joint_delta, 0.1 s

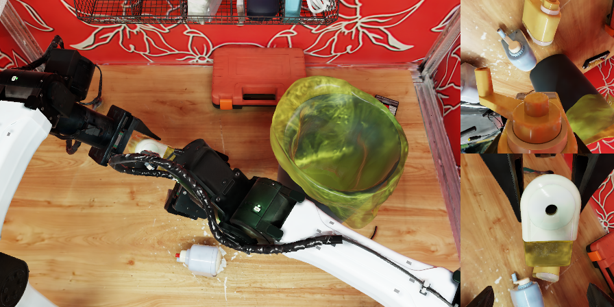R joints 59 96 85 -31 12 -22, 280 80 250, 56 52 -64, 83 -39 40, 76. L joints -8 101 100 -81 39 -66, 329 152 246, 4 -65 -76, 82 -42 40, 46. Camera 12 -24 838, 46 3 -89, 2 -100 -2

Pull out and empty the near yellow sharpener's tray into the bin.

R501504511509509498501 L499496499501498498454
